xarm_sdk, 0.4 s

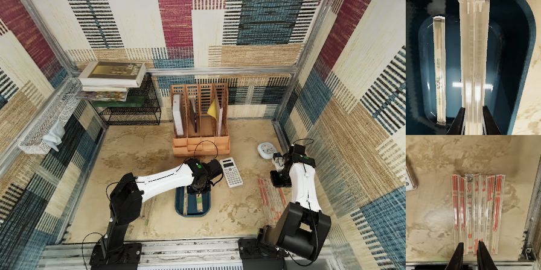R 233 -398 127, 15 1 -99, 0 -100 -1, 18. L 236 -41 84, 17 2 -99, 6 -100 -1, 18. Camera -112 -59 915, 63 -1 -77, -3 -100 -1
right.set_servo_cartesian([232.6, -398.1, 127.4, -179.6, -8.8, 0.0])
right.set_gripper_position(171)
left.set_servo_cartesian([236.2, -41.1, 84.3, -179.2, -9.8, 3.2])
left.set_gripper_position(172)

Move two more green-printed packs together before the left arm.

right.set_servo_cartesian([232.6, -398.1, 127.7, -179.6, -8.8, 0.0])
right.set_gripper_position(166)
left.set_servo_cartesian([230.8, 21.7, 129.7, -179.5, -9.5, 3.2])
left.set_gripper_position(0)
